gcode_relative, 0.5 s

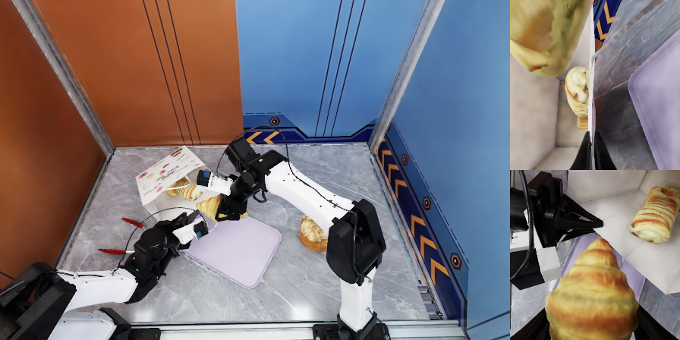R 302 39 201, 4 60 -80, 99 -12 -4, 73. L 317 163 130, 95 -22 -23, -30 -39 -87, 2. Camera -141 -59 863, 66 0 -75, -2 -100 -1

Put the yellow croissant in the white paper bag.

T1 G91 G1 X-5.1 Y15.4 Z9.1 A2.5 B1.5 C-10.0 S71.6
T2 G91 G1 X-0.8 Y-1.6 Z-1.4 A-0.3 B0.4 C-0.4 S0.0
